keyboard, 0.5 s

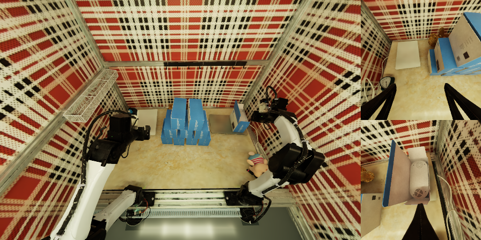R 500 580 498, 0 76 65, 98 12 -15, 0. L -215 477 333, 4 63 78, 100 1 -6, 92. Camera 799, 0 77 63, 100 1 0

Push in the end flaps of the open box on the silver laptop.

R> d1 f34 s13 k8 L> a31 f36 s19 k1 q4
